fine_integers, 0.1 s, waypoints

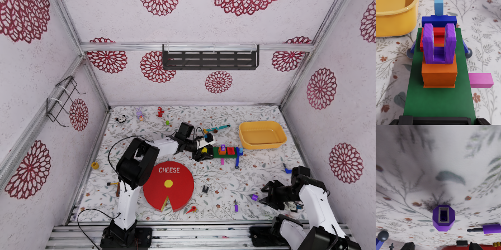R 147 -275 57, 22 45 -86, -90 43 -1, 46. L 362 -59 76, 0 -87 -49, -100 0 -1, 60. Camera -129 61 885, 64 -1 -77, -1 -100 0
14710,-27548,5660,-14301,22460,3740,4631,36236,-5891,7616,15714,-15792,9304,5985

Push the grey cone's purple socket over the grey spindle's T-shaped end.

14774,-27489,5656,-14299,22464,3801,4680,36272,-5899,7614,15850,-15697,9371,8508
